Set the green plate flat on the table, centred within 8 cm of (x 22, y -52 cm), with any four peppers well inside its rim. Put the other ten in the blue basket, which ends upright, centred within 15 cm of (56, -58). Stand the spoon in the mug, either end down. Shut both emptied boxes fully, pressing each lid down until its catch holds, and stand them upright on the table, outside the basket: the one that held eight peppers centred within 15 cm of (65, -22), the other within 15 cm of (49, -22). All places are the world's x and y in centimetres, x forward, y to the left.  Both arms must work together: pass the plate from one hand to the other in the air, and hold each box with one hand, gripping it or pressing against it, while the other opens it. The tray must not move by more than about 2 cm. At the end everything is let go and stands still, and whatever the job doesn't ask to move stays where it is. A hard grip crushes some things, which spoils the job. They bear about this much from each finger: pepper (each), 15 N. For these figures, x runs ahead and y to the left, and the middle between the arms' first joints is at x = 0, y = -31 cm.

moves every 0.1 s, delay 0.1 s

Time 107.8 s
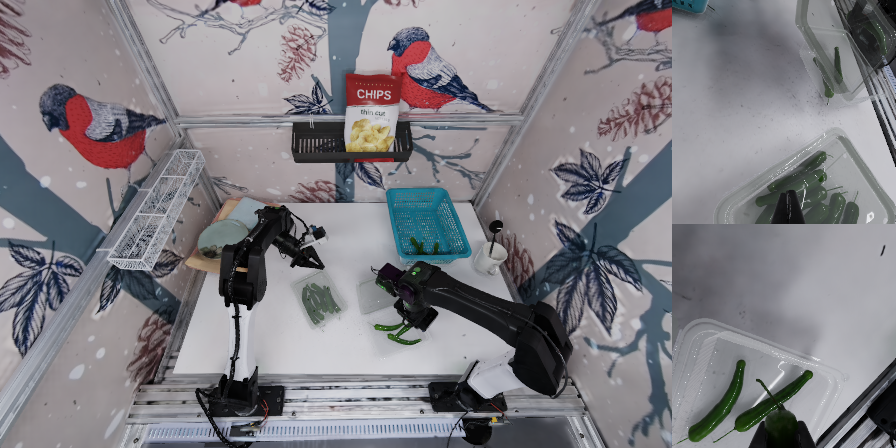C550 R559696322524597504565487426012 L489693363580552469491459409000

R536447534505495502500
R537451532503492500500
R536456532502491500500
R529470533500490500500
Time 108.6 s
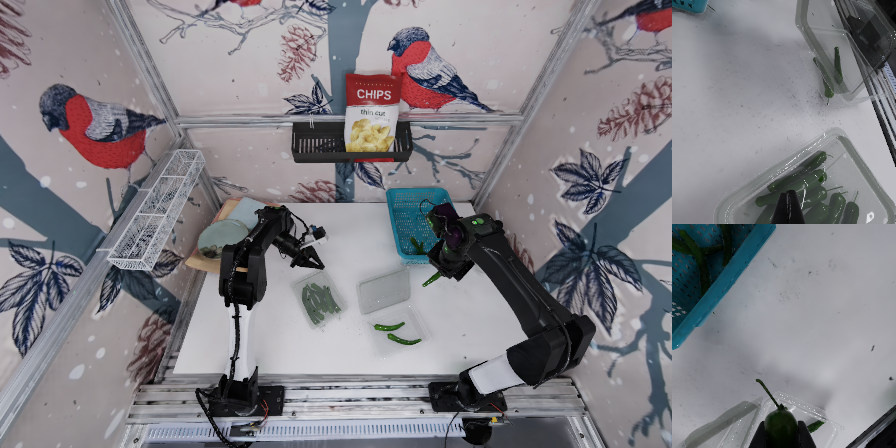C550 R577671349517597519567503426012 L489693363580552469491459409000

R504505535500492504500
R506506544501493505500
R503507535500494505500
R502506537501494505500
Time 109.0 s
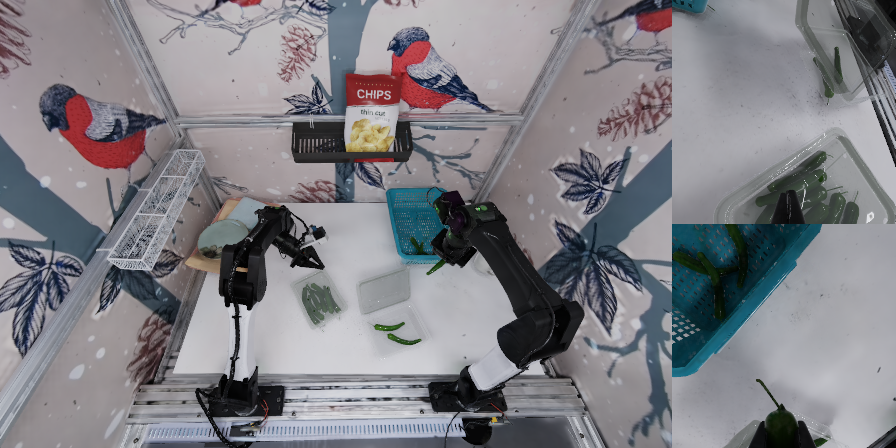C550 R581670358515597519570504428012 L489693363580552469491459409000

R502505540502493506500
R505505547502494506500
R503507537502495505500
R502510537502494505500
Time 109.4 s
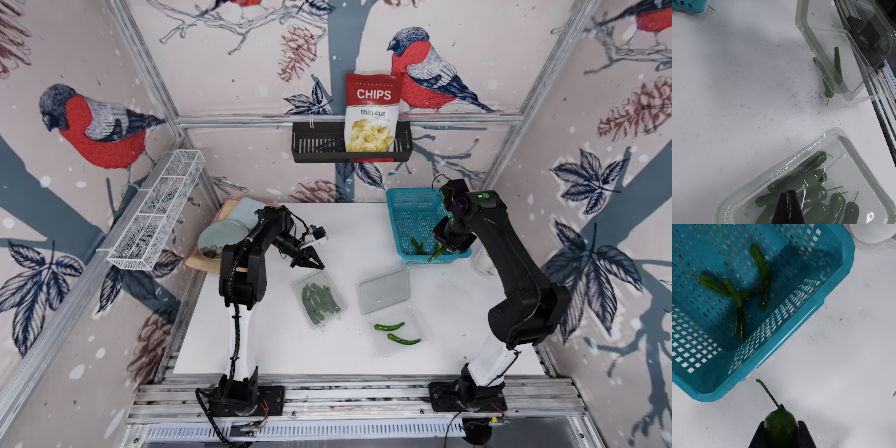C550 R583670370511597522571508430012 L489693363580552469491459409000

R501511539502494506500
R504512549503494506500
R502513539502495505500
R498521534501495505500
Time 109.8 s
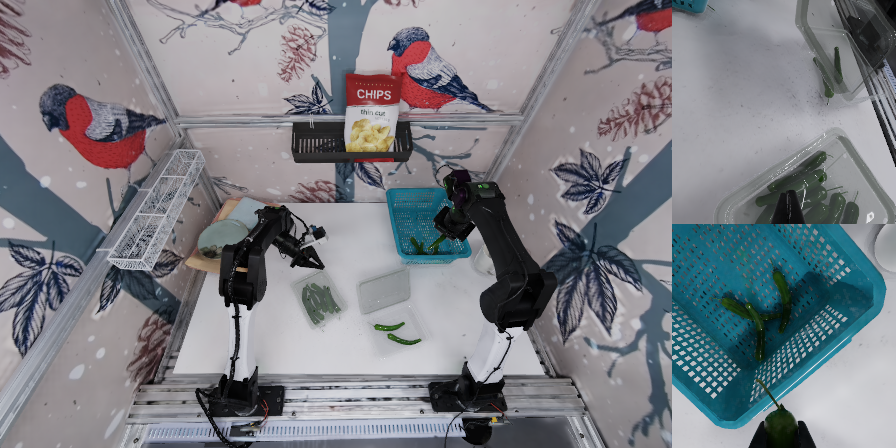C550 R586672381507597525573512432012 L489693363580552469491459409000

R494526533502495506500
R494531541503495506500
R496527535503496505500
R495529535504496505500
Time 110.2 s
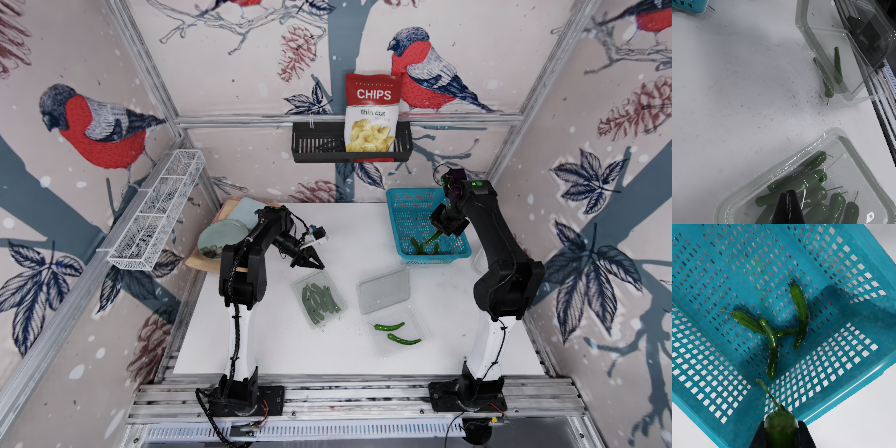C550 R585678389504597525574513434012 L489693363580552469491459409000

R493531535505496505500
R492536539505496505500
R493534532503497505500
R493536532503497505500
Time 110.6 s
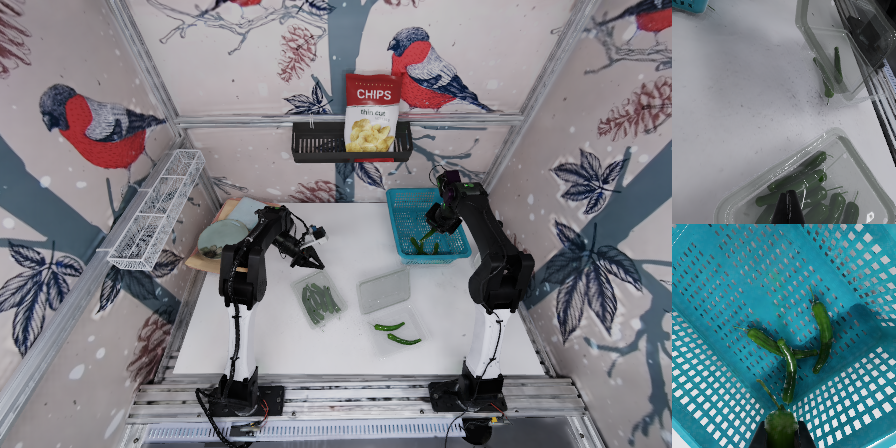C550 R584685397502596527575517436012 L489693363580552469491459409000

R493534535504496505500
R493538539505496505500
R494533533504497505500
R495537525504497504500
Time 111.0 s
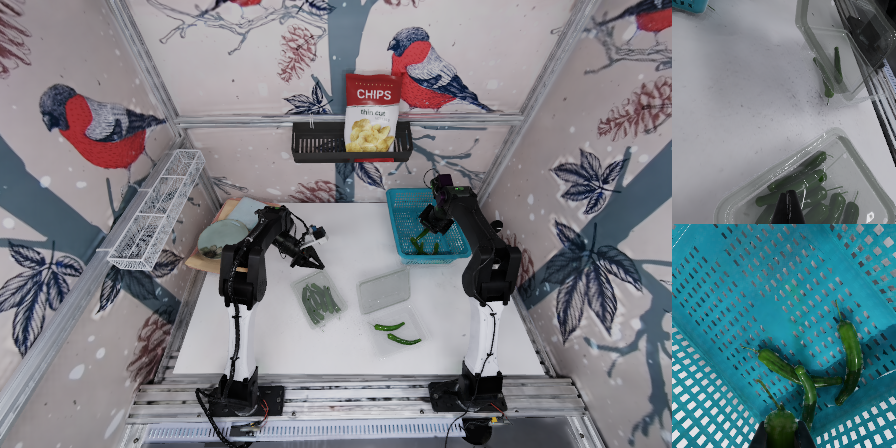C550 R582695405499596529575519437012 L489693363580552469491459409000

R496538522504497504500
R497539519504497504500
R498550513502498503500
R498557509500498503500
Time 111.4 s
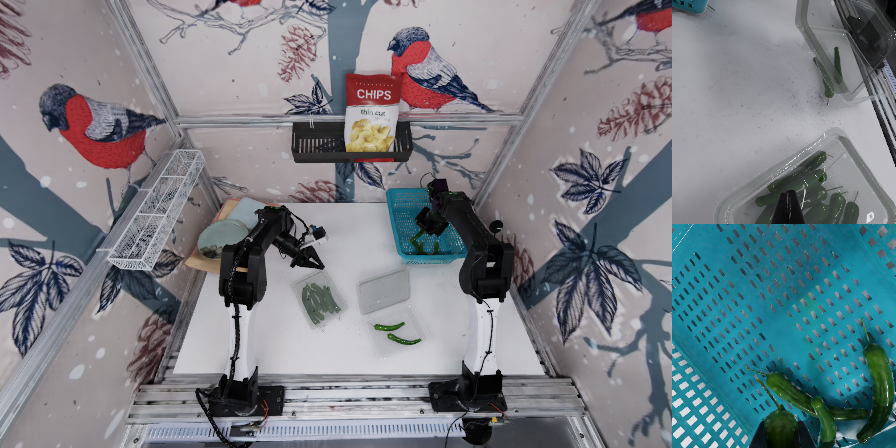C550 R581704409497595532576523439012 L489693363580552469491459409000

R498549508500498503500
R498534509501498503511
R499521508502498503511
R499515506502498502506
